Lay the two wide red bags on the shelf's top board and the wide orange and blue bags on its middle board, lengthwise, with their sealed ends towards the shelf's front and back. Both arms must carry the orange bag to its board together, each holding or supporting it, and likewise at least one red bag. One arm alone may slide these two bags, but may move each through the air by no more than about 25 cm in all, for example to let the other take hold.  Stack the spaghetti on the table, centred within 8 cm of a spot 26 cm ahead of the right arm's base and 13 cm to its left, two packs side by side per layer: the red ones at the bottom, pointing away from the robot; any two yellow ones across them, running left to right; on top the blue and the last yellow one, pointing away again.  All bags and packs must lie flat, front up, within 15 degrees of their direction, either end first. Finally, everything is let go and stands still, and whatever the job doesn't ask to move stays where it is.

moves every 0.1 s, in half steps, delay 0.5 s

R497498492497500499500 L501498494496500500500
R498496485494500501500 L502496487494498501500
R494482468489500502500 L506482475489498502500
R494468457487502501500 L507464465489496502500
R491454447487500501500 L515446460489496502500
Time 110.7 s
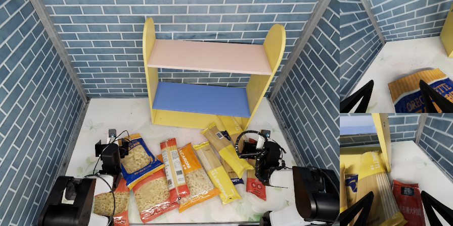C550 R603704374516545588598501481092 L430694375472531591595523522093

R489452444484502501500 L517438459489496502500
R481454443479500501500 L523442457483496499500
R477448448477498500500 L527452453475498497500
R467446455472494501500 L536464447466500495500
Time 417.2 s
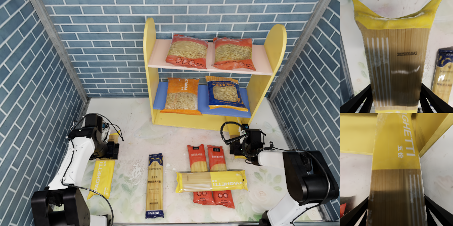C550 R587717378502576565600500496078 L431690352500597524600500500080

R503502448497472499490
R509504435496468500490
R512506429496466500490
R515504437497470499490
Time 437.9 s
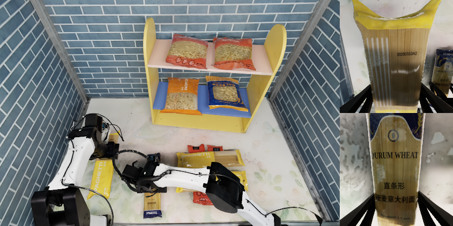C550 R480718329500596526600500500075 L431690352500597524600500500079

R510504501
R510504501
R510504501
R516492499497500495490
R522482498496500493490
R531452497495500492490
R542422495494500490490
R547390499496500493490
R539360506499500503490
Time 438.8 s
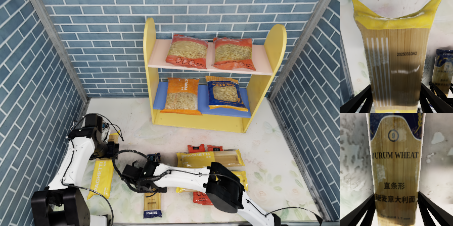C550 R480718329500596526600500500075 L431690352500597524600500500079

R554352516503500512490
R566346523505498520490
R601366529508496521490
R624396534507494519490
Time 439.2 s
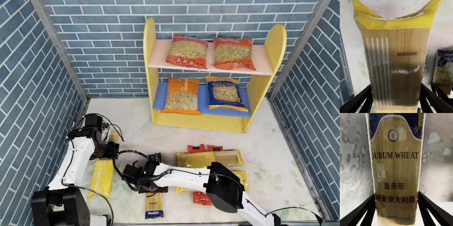C550 R482718328505597525600495501075 L431690352500597524600500500079

R639426534507492515490
R639440534507492515490
R632442534508490516490
R626442532509488518490
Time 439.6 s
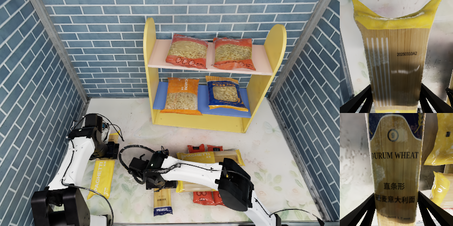C550 R493707329508597522600492501075 L431690352500597524600500500079

R623442535512488519490
R625448535511488517490
R612460536513492518490
R599470538515496517490
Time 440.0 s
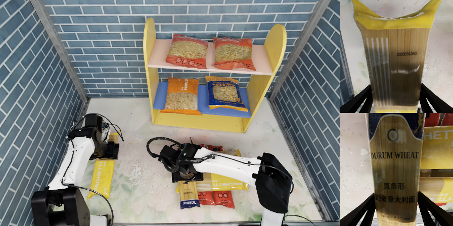C550 R520702333509598520600490500075 L431690352500597524600500500079

R558486532517496516490
R526498531517494516490
R494502525516492514490
R481506519513494513490
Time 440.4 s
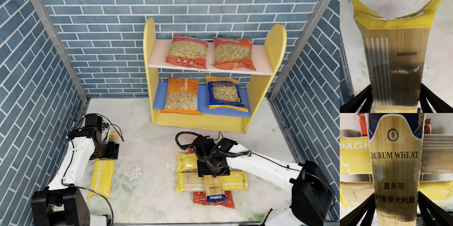C550 R546699336508598519600492500075 L431690352500597524600500500079

R480506513509494511490
R480506510506496510490
R482502509506496510490
R484502508505496508490
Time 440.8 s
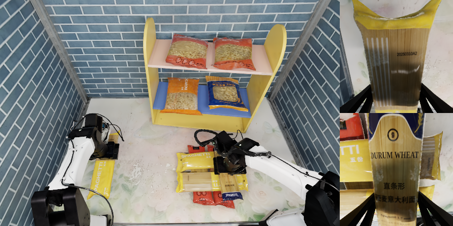C550 R560701338507598519600494497075 L431690352500597524600500500079

R484500508504496510490
R485500507504496510490
R485500507504496510490
R484500505504496510490
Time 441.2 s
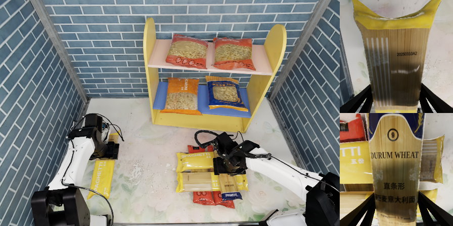C550 R559703339506597522600495498075 L431690352500597524600500500079

R484500505504496510490
R484500505503496508490
R484500505503496508514
R486498504503496508514
R490498504503496508511
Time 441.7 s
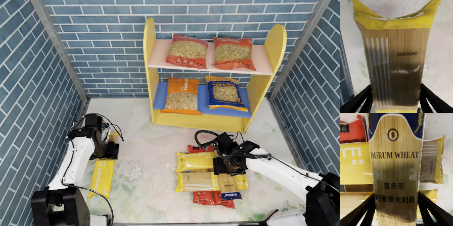C550 R559703339505597523600495498075 L431690352500597524600500500079

R497496499500496507500
R501488497501498506500
R503478498507500507500
R503458498514500510500
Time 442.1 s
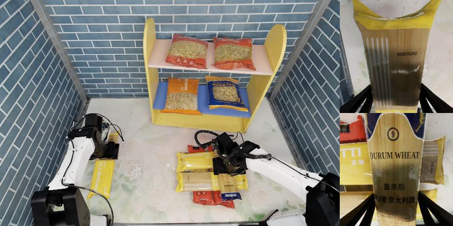C550 R559703340505597523600496498082 L431690352500597524600500500079

R503442498521500515500
R501424502526500519500 L504500500
R500416500529500520500 L507500500500498500490
R516418499523494514500 L531500500500492500490
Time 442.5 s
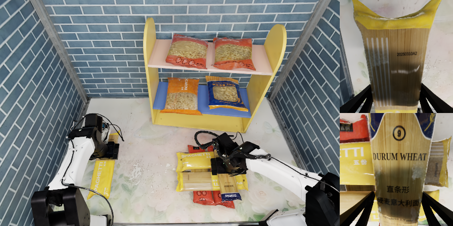C550 R558704340502597523600497500088 L431690352500597524600500500079

R533422496514488508500 L554500497501488502490
R573426488498476497500 L595500493503484501490
R597422485487464487500 L617500491503478501490
R621408475484458486500 L634500488503478501490
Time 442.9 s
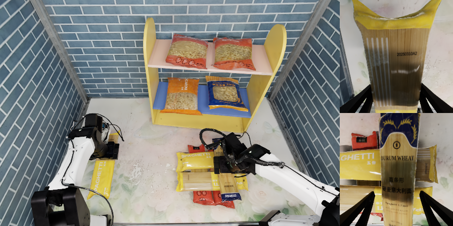C550 R559696340496594534600504501088 L431690352500597524600500500079

R629404462483454487500 L639500489503480501490
R627408454486464492500 L640500493501480502490
R617412453488472496500 L639496501502482503490
R581430457493478500500 L639494501502482503490
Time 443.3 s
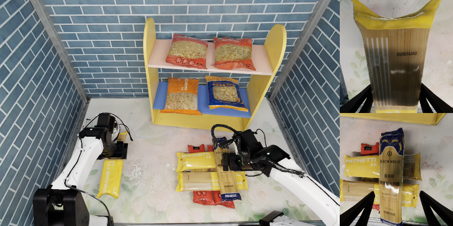C550 R567686340493592539600506503088 L443690352500597524600500500079

R553444465497484502500 L637496497501484506490
R516466473498484504500 L634498492501484506490
R494478483500486504500 L631500492501486509490
R486484490501490506500 L627498489499486510490
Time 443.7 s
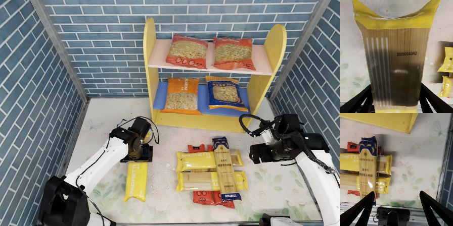C550 R592671339497594534600500510088 L469691349501597524600499499079

R486484492503494505500 L625498489500488512490
R487484494503496505500 L623502494503490508490
R490484495503498505500 L621506498504494507490
R491484496 L588520497504494507490
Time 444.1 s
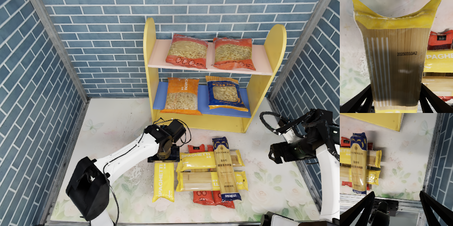C550 R603665336498595531599498513088 L496691348502597524600498498080

R494486499 L556530498504494510490
R496492498 L510532496501494513490
R499496498 L492526503503494512490
L484510505505494508490
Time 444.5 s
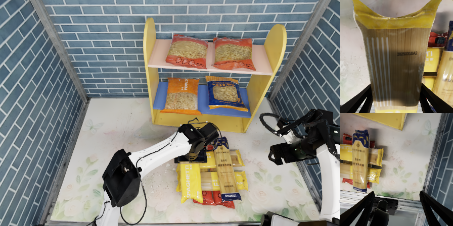C550 R602665335496595530599499517088 L522691347503597524600497498080

L485502507505494508490
L485502507505496508490
L484502505505496508490
L484502505504496507490
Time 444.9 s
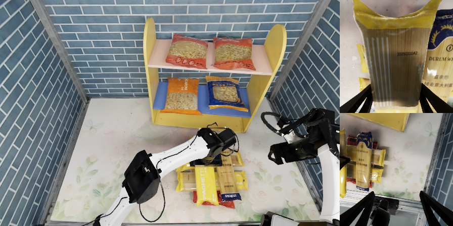C550 R601663335494595531598501517088 L535697345503597523600498498080

L483502506504496507490
L484504505503496508490
L487504501501498506490
L490504499
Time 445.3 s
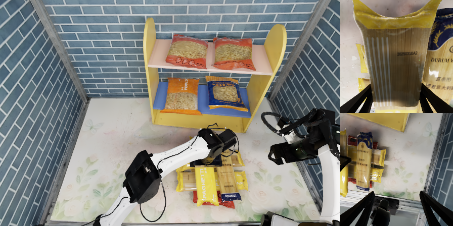C550 R601663334494595532598501517088 L535697345502597524600498499080

L492504498
L496504498
L496502498
hold
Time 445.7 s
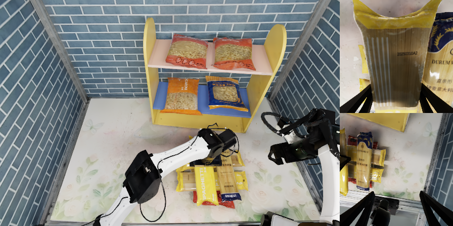C550 R601663334494595532598501517088 L534697346501597525600499500080

hold
hold
L503504501
L503508501
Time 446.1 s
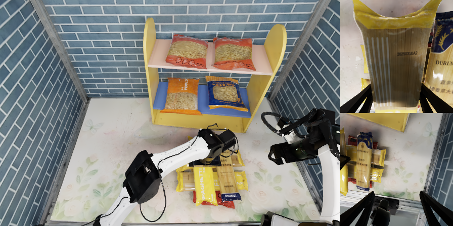C550 R601663334494595532598501517088 L533697346499597526600501500080

L504518502501500497490
L507528503
L505532504
L508526505
L508518505504500495490
L508508505504500495490
L508502505504500495490
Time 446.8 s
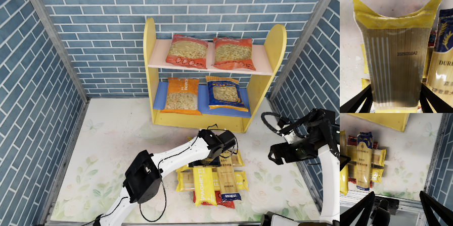C550 R601663334494595532598501517088 L532699346497597525600503500080

L508502505504500495490
L508502505
L507502507
L507502507
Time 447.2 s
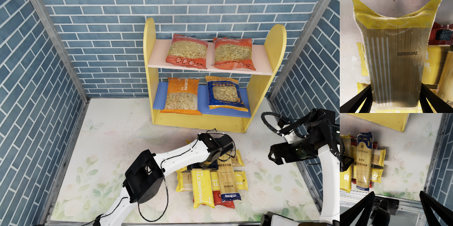C550 R601663335494595532598501517088 L531704345496597524600504500080

L507500507
L508502505
L508502505
L508502505
L506502506
